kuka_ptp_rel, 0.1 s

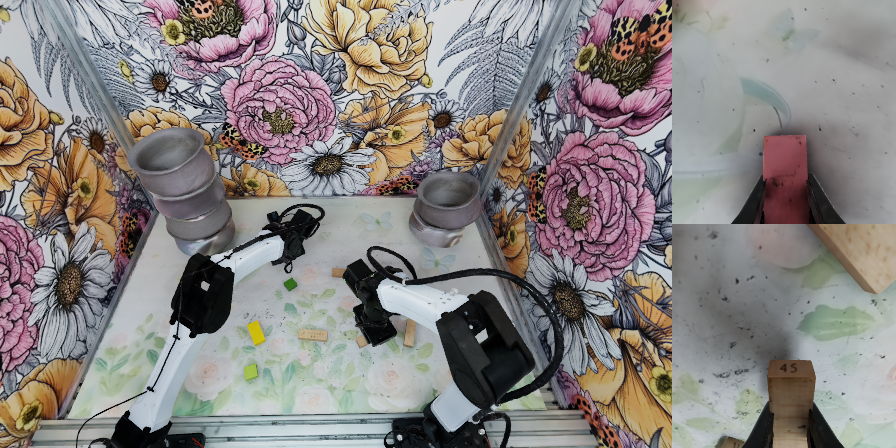R joints 29 91 52 -51 0 96, 220 -180 41, 0 1 -100, -92 -39 0, 24. L joints -34 146 121 -44 -30 -51, 517 61 17, 54 25 -80, 40 -92 -2, 28. Camera -121 -67 862, 66 -4 -75, -6 -100 0

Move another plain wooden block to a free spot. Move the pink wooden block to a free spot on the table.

R: PTP_REL {A1 2.45, A2 -0.47, A3 -0.24, A4 -0.50, A5 0.14, A6 -4.98}
R: GRIP(12.4)
L: PTP_REL {A1 0.66, A2 -5.15, A3 -8.86, A4 4.25, A5 1.16, A6 2.26}
L: GRIP(12.0)
